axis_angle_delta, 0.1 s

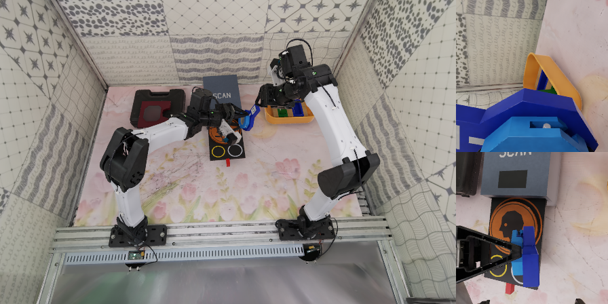R 353 -158 310, 41 37 -83, 16 -93 -34, 52. L 368 -85 197, 17 -92 -34, -19 31 -93, 62. Camera -187 -10 941, 49 -2 -87, -4 -100 0

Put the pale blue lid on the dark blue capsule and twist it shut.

right position: 0.3 0.5 -1.1; rotation: 0.73 0.63 0.27 1.3; gripper: 5.2
left position: 0.0 0.0 0.0; gripper: 5.1
